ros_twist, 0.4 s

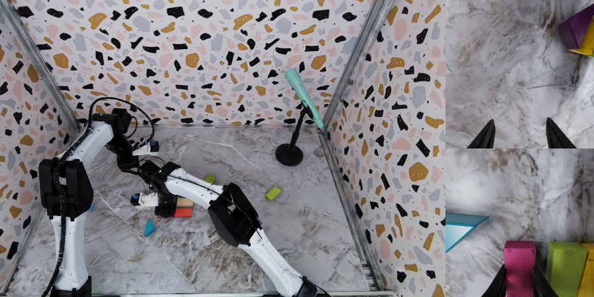R 305 110 20, 0 15 -99, 100 -1 0, 28. L 455 230 91, 5 -18 -98, -96 -28 0, 53. Camera -129 -63 897, 64 -3 -77, -2 -100 3

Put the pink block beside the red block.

right_twist: {linear: {x: 0.001, y: 0.000, z: -0.003}, angular: {x: 0.00, y: 0.00, z: 0.00}}
right_gripper: {position: 0.021}
left_twist: {linear: {x: 0.000, y: -0.001, z: 0.001}, angular: {x: -0.02, y: 0.00, z: 0.01}}
left_gripper: {position: 0.054}
